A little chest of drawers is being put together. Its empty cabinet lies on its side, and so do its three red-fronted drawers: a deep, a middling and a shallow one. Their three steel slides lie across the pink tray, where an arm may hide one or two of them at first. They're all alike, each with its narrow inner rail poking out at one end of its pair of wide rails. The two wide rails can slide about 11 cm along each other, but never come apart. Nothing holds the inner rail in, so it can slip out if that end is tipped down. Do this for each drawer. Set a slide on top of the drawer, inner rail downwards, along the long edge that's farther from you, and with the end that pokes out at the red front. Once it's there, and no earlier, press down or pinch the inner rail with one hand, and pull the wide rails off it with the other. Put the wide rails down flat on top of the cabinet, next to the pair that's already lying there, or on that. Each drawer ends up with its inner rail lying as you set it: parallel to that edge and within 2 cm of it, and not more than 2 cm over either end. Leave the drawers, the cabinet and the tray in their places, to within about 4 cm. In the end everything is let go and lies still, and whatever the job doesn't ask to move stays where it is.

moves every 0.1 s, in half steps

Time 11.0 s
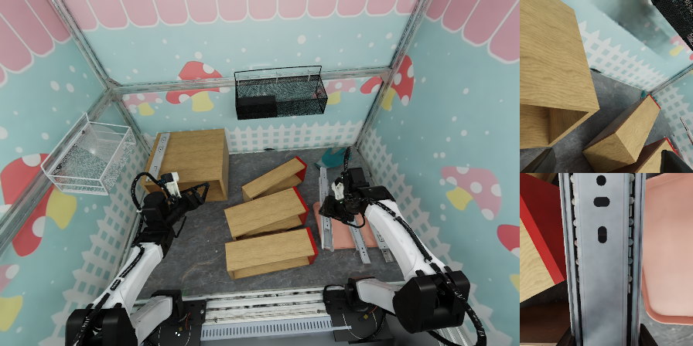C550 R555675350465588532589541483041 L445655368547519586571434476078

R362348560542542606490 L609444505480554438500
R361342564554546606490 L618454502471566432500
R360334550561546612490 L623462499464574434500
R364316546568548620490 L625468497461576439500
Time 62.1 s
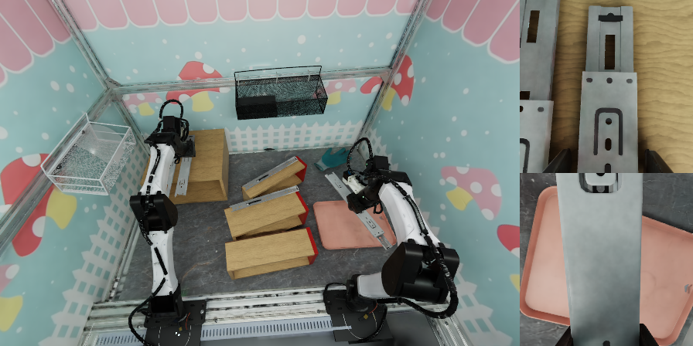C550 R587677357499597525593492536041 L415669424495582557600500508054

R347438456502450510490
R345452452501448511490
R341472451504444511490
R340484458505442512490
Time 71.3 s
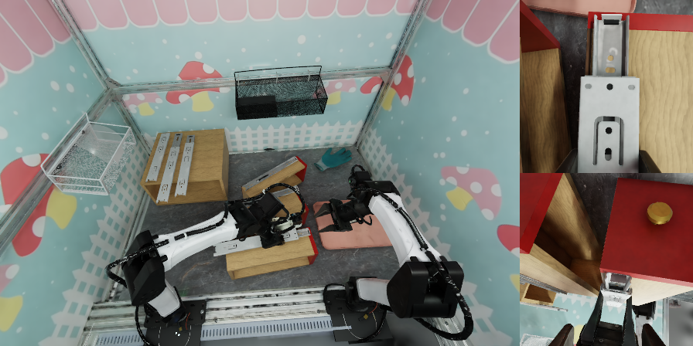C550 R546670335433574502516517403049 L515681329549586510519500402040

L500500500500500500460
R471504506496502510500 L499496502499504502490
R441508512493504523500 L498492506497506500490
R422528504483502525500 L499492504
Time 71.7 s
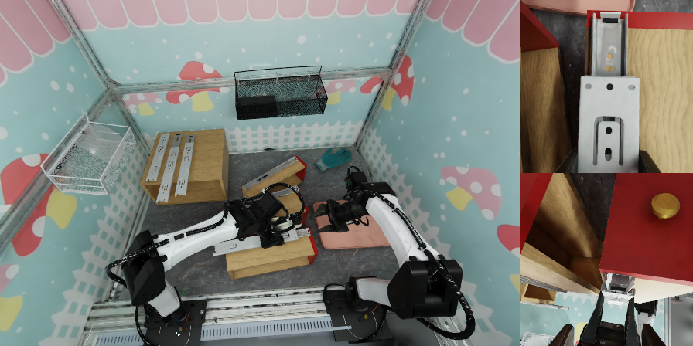C550 R542672335430571500515515402049 L514681329549587509518500402040

R416542498475502523500 L503494505500504500490
R446548495472500510500 L506496505
R474552496473500500500 L508496507
R493534502484502497500 L508496507
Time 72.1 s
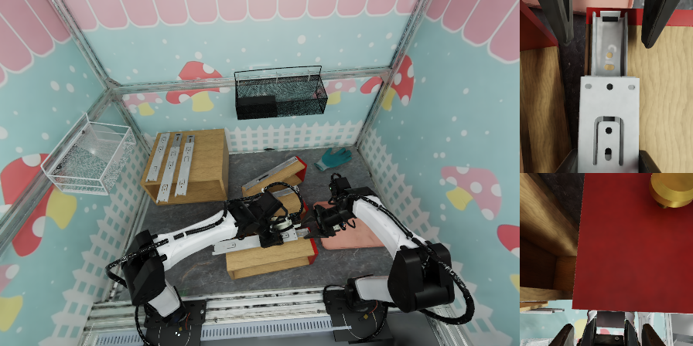C550 R534679333426567490515503401049 L514681329549587508518499402040

R496520502491500498500 L508496507
R496508502 L508496507
R496508502 L508496507
R497508503 L508496507
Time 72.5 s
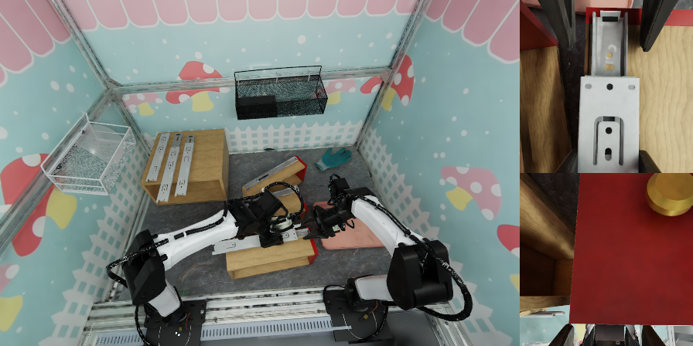C550 R534680333427567490515501401049 L514681329549587508517499401040

R497508503 L506496505
R499506502 L506496505
L506496505
L505496504
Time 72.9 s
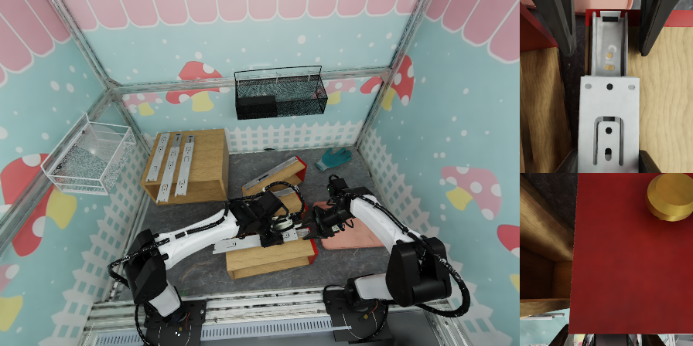C550 R534681333427567488516500401049 L514681329548587508517500401040

L505496504
L503496503
L503496503
L503496503
L503496503
L503496503
L503496503
L503496503
L503496503
L503496503
hold
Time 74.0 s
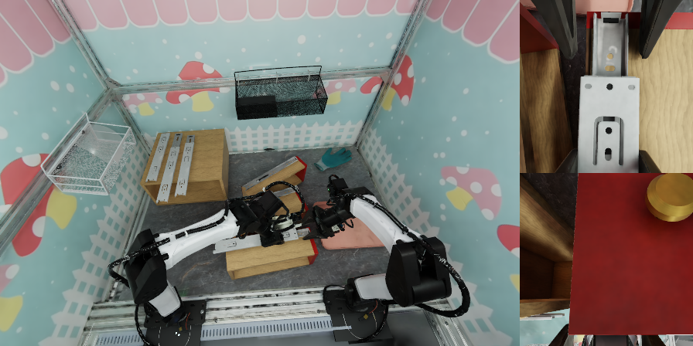C550 R534681333427567488516500401049 L515681329549587508516500401040

hold
L503502503503498497490
L505506507504496495490
R499498502500500500460 L505510504
R500498500500500500460 L497518497500498500490
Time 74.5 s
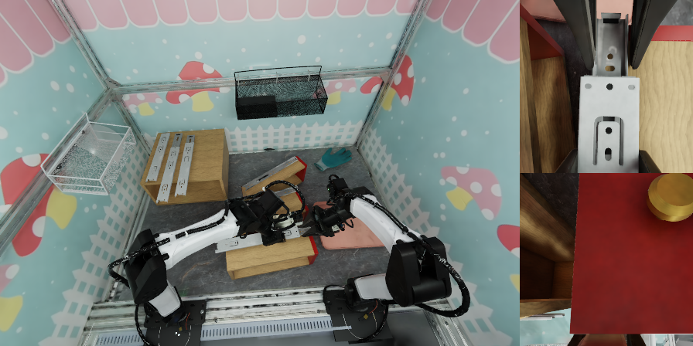C550 R534681333427567489516500401026 L516680331551585510517501402040

R500498500500500500473 L491520492
R500500497500502500478 L488518489496500505490
R500500497500502500478 L488518489496500505490
R500500497500502500478 L489518491496500505490
R501504498 L460518479492504506490
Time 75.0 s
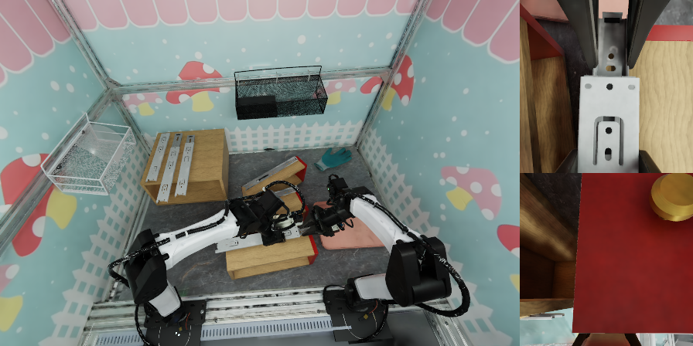C550 R534681333427567489516500401023 L516680331551585510517502402040

R504506498 L431516466489508509490
R503506497 L398516459489508509490
R503506497 L376518453489508509490
R504506498 L366516449491508511490
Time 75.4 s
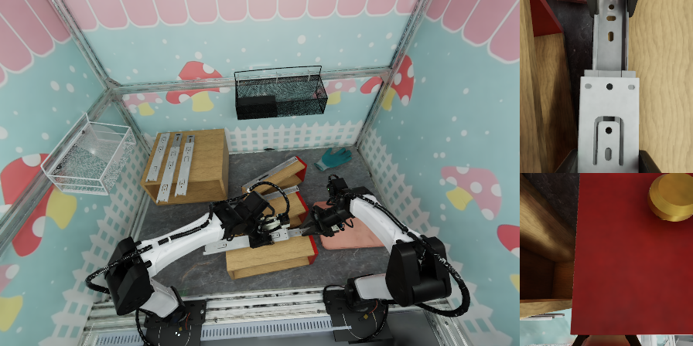C550 R534681333427567488516500401023 L504681328551585509517500401040

R504506498 L365516445489510509490
R504506498 L366516444489512509490
R504504498 L369514441489512506490
L373512439490514505490
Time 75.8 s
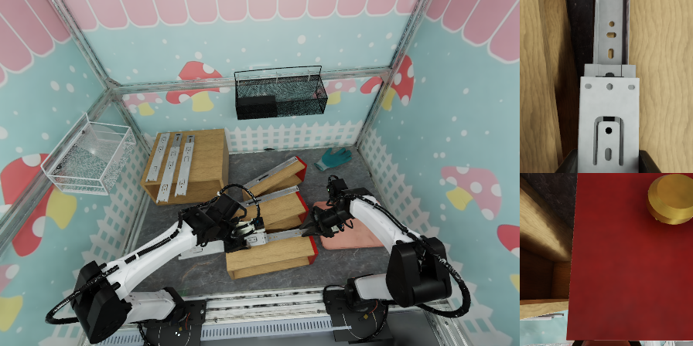C550 R534681333427567488516500401023 L483681325550586509517500401040

L375512436490516505490
L382512437489516504490
L387510438489516501490
L401508440490516499490
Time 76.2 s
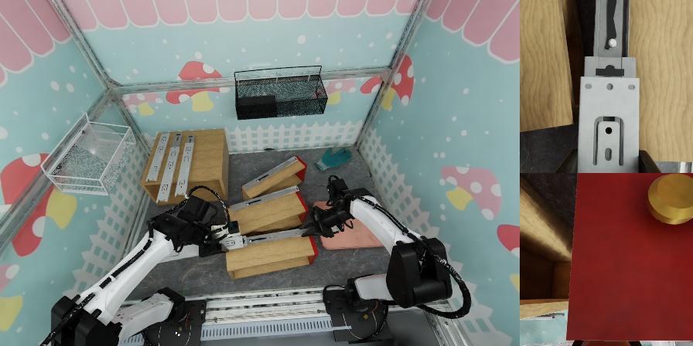C550 R534681333427567489515500401023 L464681322550586510518501402040

L415506442491516498490
L426504445493518499490
L431502448493520496490
L430502449493520496490
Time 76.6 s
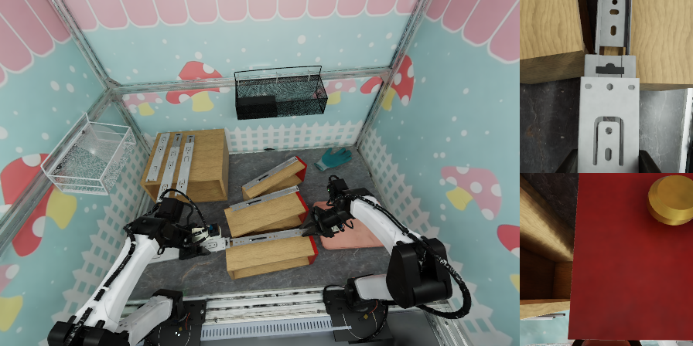C550 R534681333427567489515500401023 L450680321549586512518503402040

L432500451493520496490
L430502447490520499490
L426502445489520504490
R498500499 L430498447489518501490
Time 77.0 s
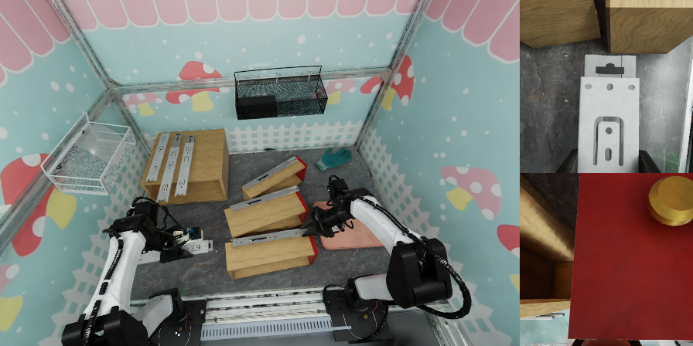C550 R534681333427567489515501401023 L435681319546588512518504402040

R496496499 L433496446489518498490
R496496499 L446498458490510494490
R497496500 L458498469492502491490
R497496500 L485494471494504489490
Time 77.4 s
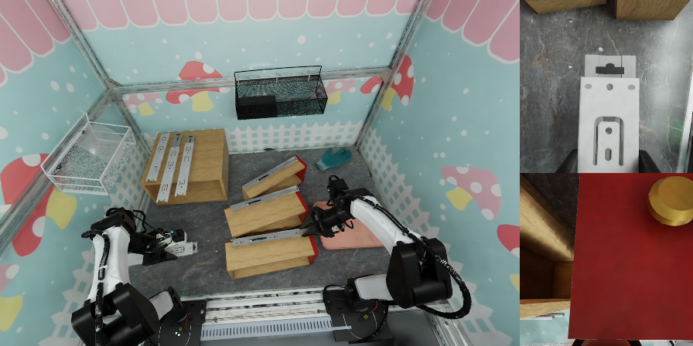C550 R534681333427567489515501401023 L422682317545588514521504402040

R497496500 L505492473492506491490
R497496500 L519490472491508489490
R497496500 L522490472488506489490
R497496500 L522490472488504489490
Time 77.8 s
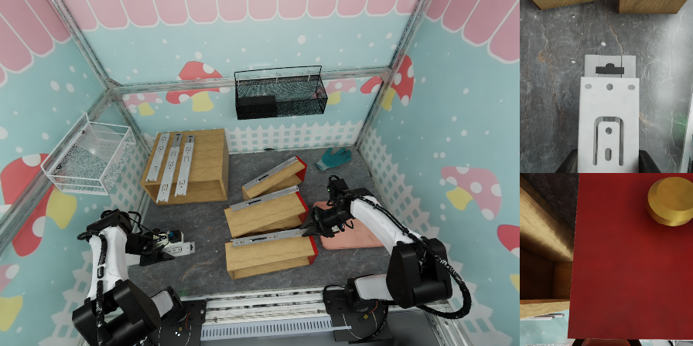C550 R534681333427567489515501401023 L421682317545588514520506402040

R497496500 L522492472488504489490
R497496503 L521492473488504489490
R497496503 L518494479489502491490
R497496503 L514496483492502493490
